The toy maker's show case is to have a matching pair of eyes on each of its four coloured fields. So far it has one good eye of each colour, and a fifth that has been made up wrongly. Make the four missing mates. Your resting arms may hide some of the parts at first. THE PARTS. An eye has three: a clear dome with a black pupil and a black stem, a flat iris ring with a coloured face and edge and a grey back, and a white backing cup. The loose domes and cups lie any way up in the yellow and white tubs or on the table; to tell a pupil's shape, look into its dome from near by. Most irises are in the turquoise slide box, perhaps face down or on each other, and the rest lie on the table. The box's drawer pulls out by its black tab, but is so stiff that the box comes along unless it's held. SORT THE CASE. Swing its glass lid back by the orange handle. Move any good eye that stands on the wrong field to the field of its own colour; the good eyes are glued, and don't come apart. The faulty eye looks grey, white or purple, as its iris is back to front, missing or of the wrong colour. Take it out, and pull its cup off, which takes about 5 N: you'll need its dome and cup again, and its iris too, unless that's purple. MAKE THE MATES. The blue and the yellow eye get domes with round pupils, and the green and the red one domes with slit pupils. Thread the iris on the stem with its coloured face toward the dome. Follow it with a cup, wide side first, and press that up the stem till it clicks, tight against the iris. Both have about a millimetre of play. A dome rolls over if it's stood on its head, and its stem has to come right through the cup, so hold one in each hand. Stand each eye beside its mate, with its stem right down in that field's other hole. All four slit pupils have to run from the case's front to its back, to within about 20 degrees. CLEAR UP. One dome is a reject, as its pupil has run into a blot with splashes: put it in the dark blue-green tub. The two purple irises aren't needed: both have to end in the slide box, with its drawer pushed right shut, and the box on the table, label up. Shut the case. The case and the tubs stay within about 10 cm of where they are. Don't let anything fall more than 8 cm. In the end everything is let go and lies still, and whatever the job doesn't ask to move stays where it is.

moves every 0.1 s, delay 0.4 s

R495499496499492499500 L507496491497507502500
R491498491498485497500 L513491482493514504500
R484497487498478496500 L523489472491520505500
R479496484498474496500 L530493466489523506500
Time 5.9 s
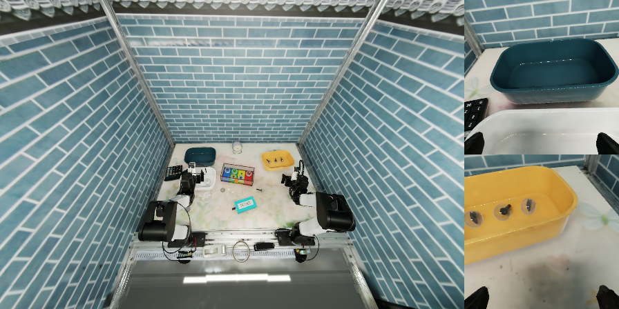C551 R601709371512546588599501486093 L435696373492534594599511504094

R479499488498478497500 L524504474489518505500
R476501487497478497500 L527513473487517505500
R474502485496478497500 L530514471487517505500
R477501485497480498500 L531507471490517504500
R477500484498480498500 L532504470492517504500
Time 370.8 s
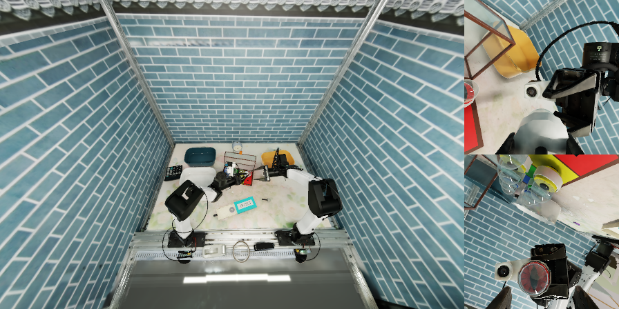C551 R533689359406534503514547413054 L522687359587511548534416458040

R499496502
R499497501
R500498501
hold
hold
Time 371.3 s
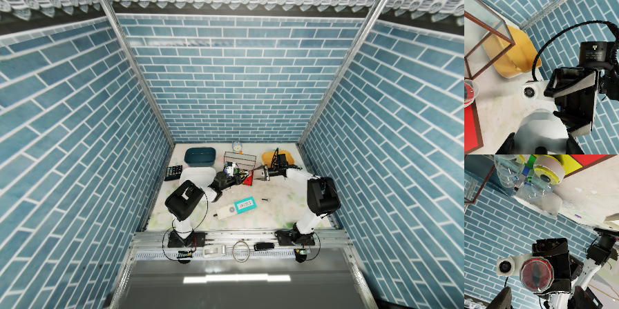C551 R532688360405530501513546412054 L522687359587511548534416458040

hold
R495500502
R491501503
R489502504499500500500
R488504502
R488505501
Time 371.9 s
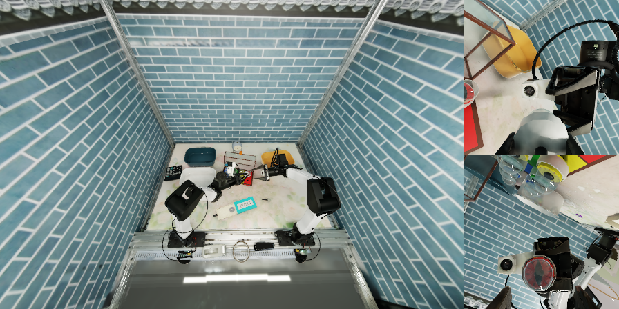C551 R532687360404529501513547413054 L522687359587511548534416458040

R488505500
R489506500
R490508499499501497500
R494510499498502497500
R497511499498502497500
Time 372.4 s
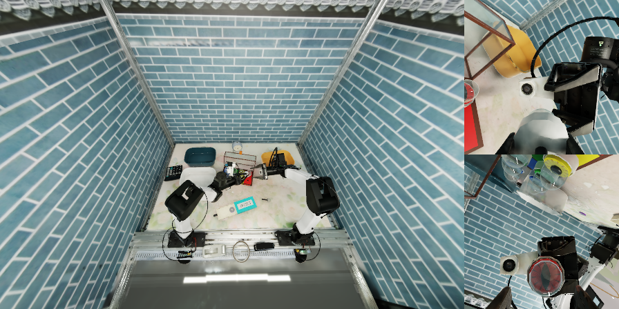C551 R529686361404527501512548413054 L522687359587511548534416458040

R499511499498502497500
R499512498498501497500
R499512498498501497500
R499512497498501497500
R500511497498501497500
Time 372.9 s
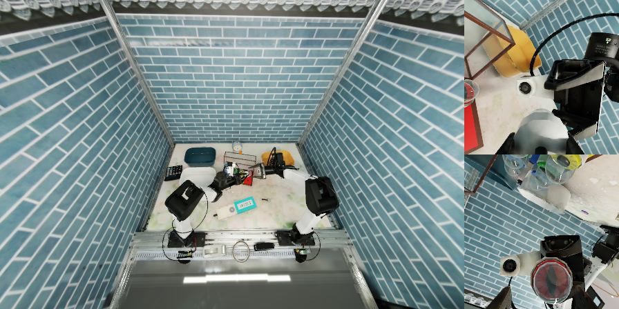C551 R526685361404526501512548413054 L522687359587511548534416458040

R500509498
R500505500
R500502500
hold
hold
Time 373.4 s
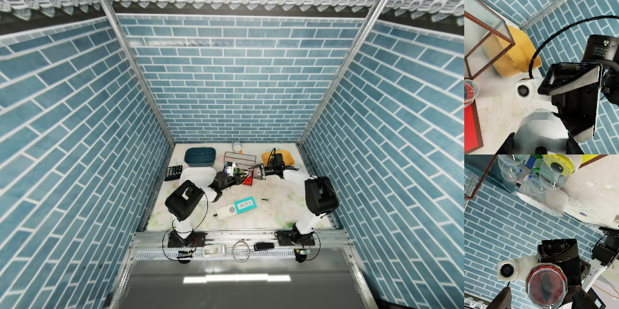C551 R526687361404528501513547413054 L522687359587511548534416458040

hold
R500500499500500500492
R500500499500500500492
R500500499500500500484
R500499499500500500484
R500499499500500500484
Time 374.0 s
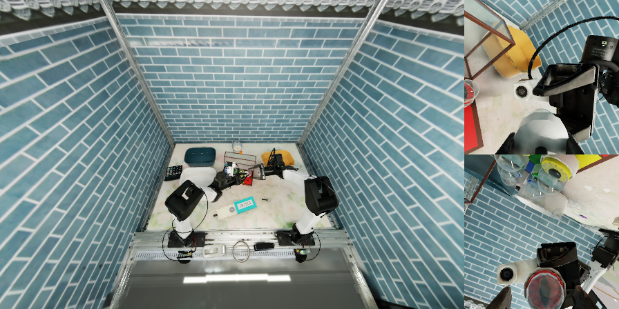C551 R526688361404529502513546412054 L522687359587511548534416458040

R500499499500500500484
R500499500501500500484
R500499500501500500492
R500499500501500500492
R500499500501500500492
